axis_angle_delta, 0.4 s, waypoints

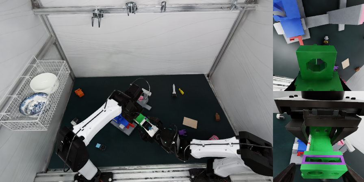R 225 29 178, 77 60 -23, 64 -68 37, 79. L 274 72 182, 23 -26 -94, 64 -68 35, 51. Camera -129 82 875, 64 -2 -77, -4 -100 -1

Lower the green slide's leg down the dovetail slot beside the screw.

right position: 1.5 1.3 0.6; rotation: 0.96 -0.26 0.02 2.0; gripper: 8.1
left position: 0.0 0.0 0.0; rotation: -0.12 0.48 -0.87 0.4; gripper: 3.8
